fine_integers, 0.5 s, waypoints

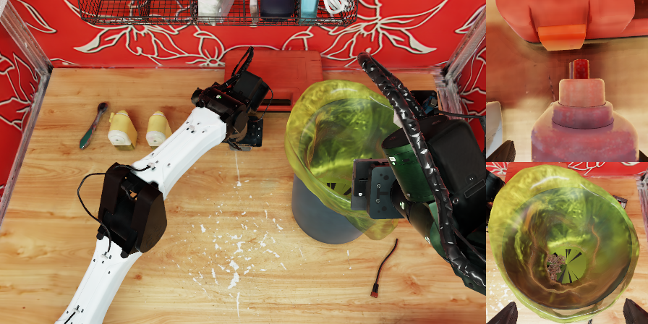R 246 -210 370, 68 0 -73, 3 -100 2, 81. L 501 18 49, 39 0 -92, -5 -100 -2, 78. Camera 12 -24 838, 46 3 -89, 2 -100 -2
24579,-21029,37023,29157,575,11425,8140,50118,1780,4923,-30696,847,-6246,7788

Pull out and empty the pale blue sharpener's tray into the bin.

24614,-21073,36964,29128,584,11438,8176,45841,2341,12691,-30784,715,-7145,7802
